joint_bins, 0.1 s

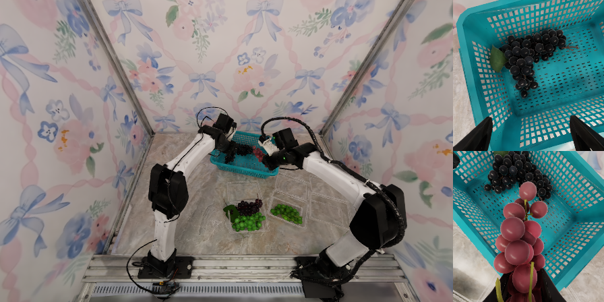R joints 24 98 82 -40 -2 -10, 404 -118 168, 48 25 -84, 55 -83 6, 28. L joints -26 121 113 -50 0 2, 480 67 166, 46 -24 -85, -48 -88 -1, 80. Camera -49 74 797, 63 0 -78, 0 -100 0

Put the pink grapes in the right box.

128 125 125 127 133 136 55 127 140 147 119 122 119 220
